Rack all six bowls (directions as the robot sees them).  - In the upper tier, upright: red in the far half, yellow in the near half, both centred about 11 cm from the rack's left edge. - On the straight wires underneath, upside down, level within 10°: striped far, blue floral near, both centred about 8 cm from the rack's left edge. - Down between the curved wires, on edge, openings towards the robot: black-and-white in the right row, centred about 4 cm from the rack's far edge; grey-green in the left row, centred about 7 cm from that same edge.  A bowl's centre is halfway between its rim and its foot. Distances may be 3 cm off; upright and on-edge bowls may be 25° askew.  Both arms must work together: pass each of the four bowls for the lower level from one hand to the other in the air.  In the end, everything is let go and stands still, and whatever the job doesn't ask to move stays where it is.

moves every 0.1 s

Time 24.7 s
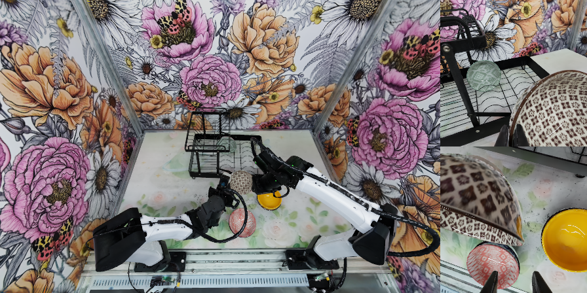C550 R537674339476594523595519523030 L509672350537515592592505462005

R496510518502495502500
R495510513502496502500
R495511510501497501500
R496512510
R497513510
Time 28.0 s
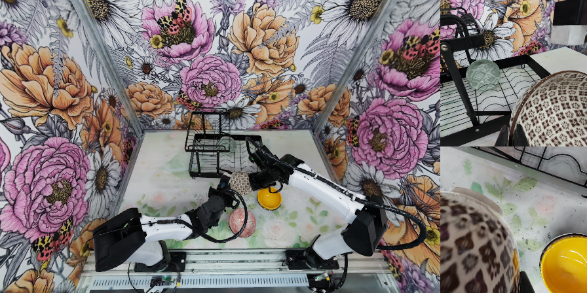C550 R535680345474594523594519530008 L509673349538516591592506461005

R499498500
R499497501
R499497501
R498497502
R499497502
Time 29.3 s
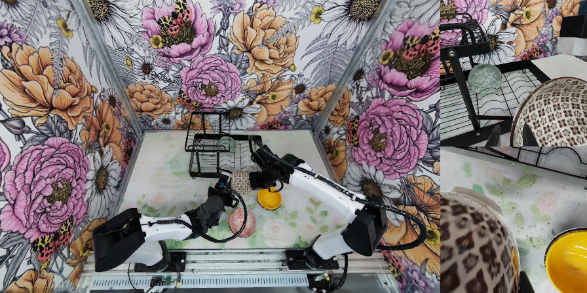C550 R534680345472594521595523522007 L508670350536512592593503463017

R499498501504494497493 L502507499498502504490
R499499500504492497493 L503511498497502505490
R500499501504493497493 L503510498497502505495
R501499501504494497493 L503510498497502505500
R500499501503495498493 L503508499498502504500
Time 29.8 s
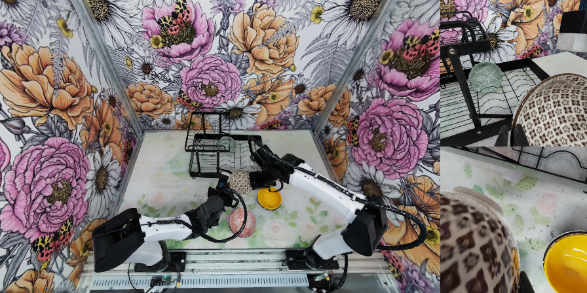C550 R535680346473594522594522525007 L508671350536514592593504463006

R500499500502497498493 L502505499499502503500
L502502499500501501516
L501500500500501501516
L501500500500500500510
hold
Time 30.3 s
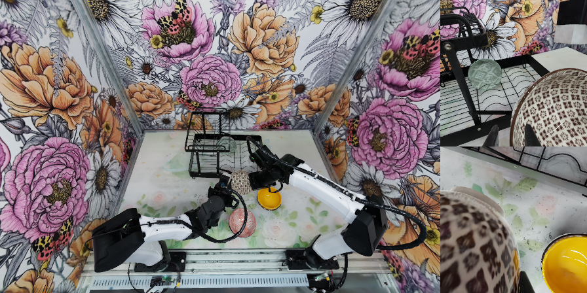C550 R534680346473594523594520528007 L508673349536516592592506462021

hold
L501498500
R500499501 L500498497501500499506
R501499502501500500493 L498497494500500499506
R504498515506499495493 L491495477
R508498527511498491493 L482493461500500500500
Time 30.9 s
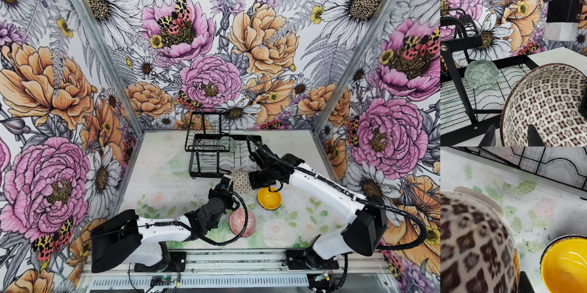C550 R535679347474593526594518529007 L509671345540515591591505459026

R512496546517497484493 L483500458496505501500
R515498559521496479493 L486513465491508505500
R519498571524496473493 L497531476483513513506
R523497578527497470493 L508544478477519519506
R525494580526498467493 L518550480472523523507
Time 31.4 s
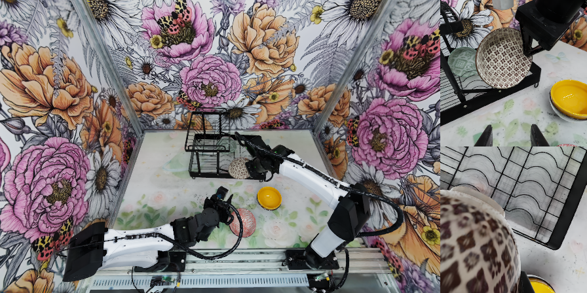C550 R538677368495588547592486536007 L509673332553529580583504444032

R526491581526499465493 L523546483469524523505
R526489577523501466493 L520544487468521522500
R526489571521502467493 L517545486468520520500
R523490555516503473493 L510537486473516516500
R520491541513504479493 L506529487478512512500
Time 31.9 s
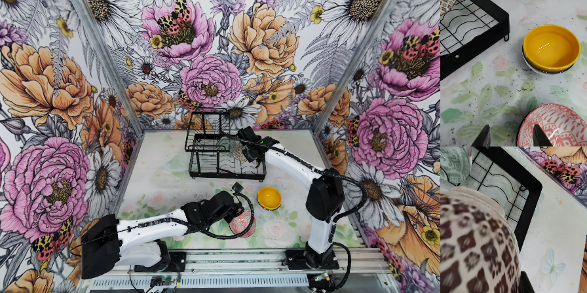C550 R543676393522572565579448531007 L516686329556565550568499426035

R516493525509504486493 L502517489486508507500
R513494515507504491493 L500508493492505504500
R511496510505504494493 L498503497496502502500
R510498509504504496493 L498500501
R509499508504504497493 L498499503
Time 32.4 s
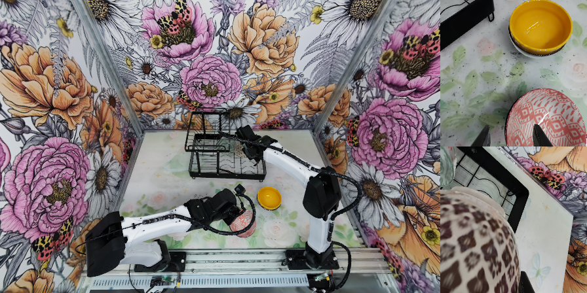C550 R544674396527568568575440529007 L517690326556573540563494423035

R509499508504504497493 L498498504
R508500507503504498493 L499498503
R506502504502503498493 L500499502
R503502502
hold
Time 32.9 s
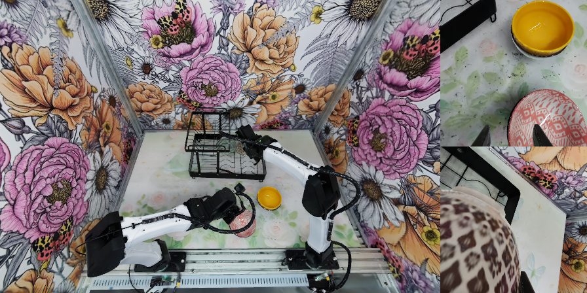C550 R547674398531565570574438525007 L516689327555573541564494423035

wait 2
R499501499
R500501499
hold
R500502499
R500501499
R500502499
R499501499
R501503503502500500493 L501509501500500502500
R502505508504499500493 L501518501500499504500
R506509520510499500493 L502529502500499504500
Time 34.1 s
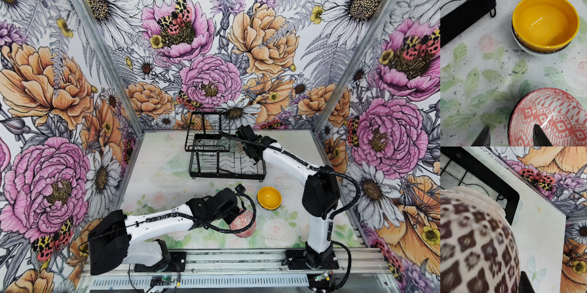C550 R546675399530563571575438523007 L517692327553575540564495423035

R511512531515498498493 L501534502501499503500
R514511540520498498493 L499534501502499502494
R513506547524498498493 L498531500502499501494
R505499538520498499493 L500518500
R501500536521497499493 L501509500
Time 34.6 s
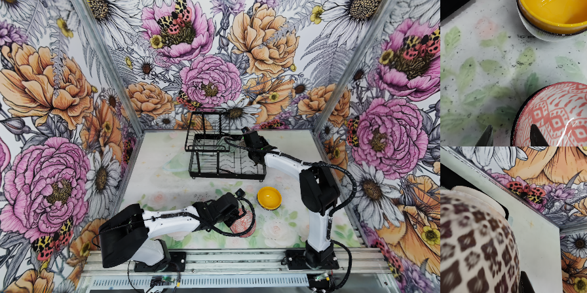C550 R552683411532549581573433512007 L516703328550576540565497424030

R501502534522497499493 L501505499
R501510532523497500493 L499506498501500499493
R503516530523498499493 L497508497501500501493
R502516524521499500493 L496509496500500501493
R499511520521498501493 L496509496
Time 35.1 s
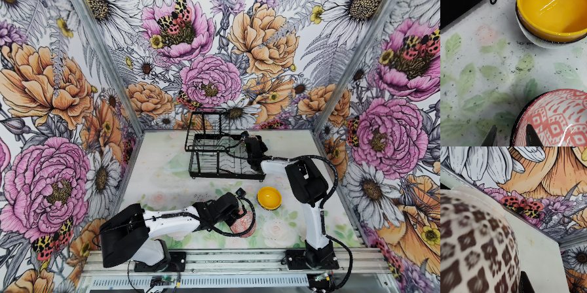C550 R553694421531532589571429501007 L517702329552575541565497424022

R497504515518498502493 L496509496500500502478
R498501511515499502493 L497507496500500502480
R499504506510499502493 L499503498500500501493
R500510502506499501493 L499502499
R500508499502498501493 L498503499
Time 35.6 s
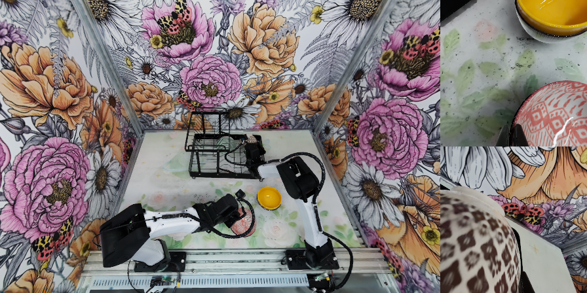C550 R553699423531523592571430493007 L517704328552575541565497424004

R500505498501498501493 L498502499
R500501500496498502493 L498492499
R499501501492498502493 L498482499
R499500504486498502493 L498467499
R498497505481497501493 L499453500
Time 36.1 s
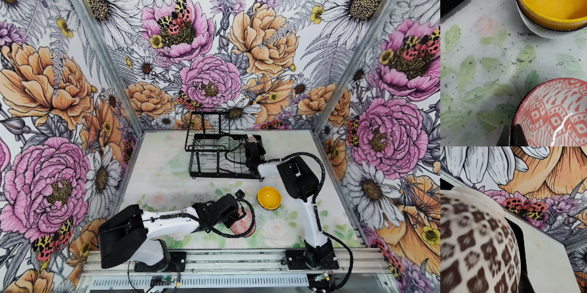C550 R554700424532528590572431496007 L515702327549578540565499424004

R498498503484497501493 L503454502
R498498501483496501493 L506456503502500495498
R498498501482496501493 L505463502502500496498
R498498501482496501493 L505470502502500496498
R498498499484496501493 L507471503502500494498
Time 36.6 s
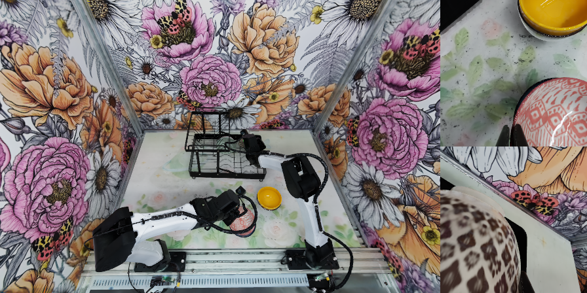C550 R554700426532543584572431508007 L514696327546580539565500424004

R497499497489496502493 L509471504503500493498
R497499497493497502493 L510471504503500492498
R497499497495497502507 L511471505503500492498
R497499498496497501500 L511470505504500492498
R497498498496496501500 L511473505503500492498
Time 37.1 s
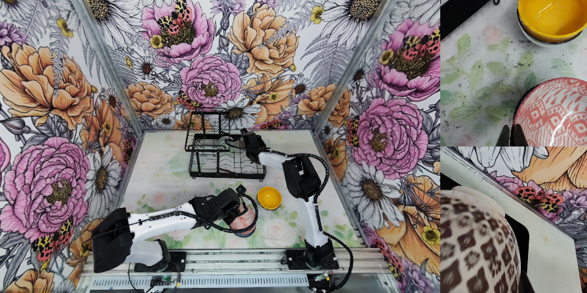C550 R554700426532548582573433511007 L515692327548578541565499424004

R498498498497496501500 L507482503502500494498
R497498497497497501500 L503494501
R497498497498498500514
R497498498499498500508
R498498500 L501502500
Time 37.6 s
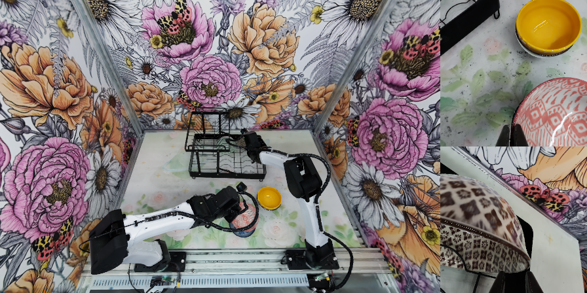C550 R553700426529551581573434516017 L516689328551576542565498424004

R499496501
R500496501
R500496501
R501497501 L500502500
R501499500501501500508 L500502500
